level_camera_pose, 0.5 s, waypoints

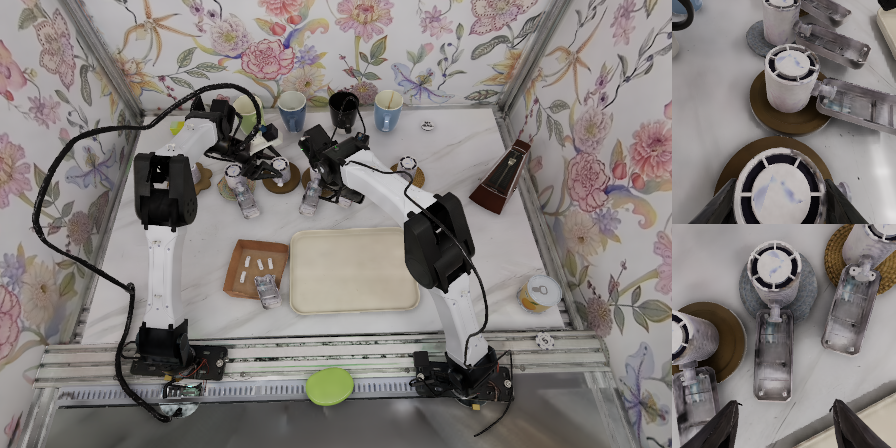R 35 773 555, 20 87 45, 90 2 -43, 65. L -156 820 654, 81 58 2, 7 -6 -100, 53. Camera 878, 0 87 50, 100 0 0
R509693389520587545590502457065 L461705414581558502507494400053

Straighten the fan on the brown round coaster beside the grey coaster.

R478690345483593533599516504065 L461705414581558502507494400043
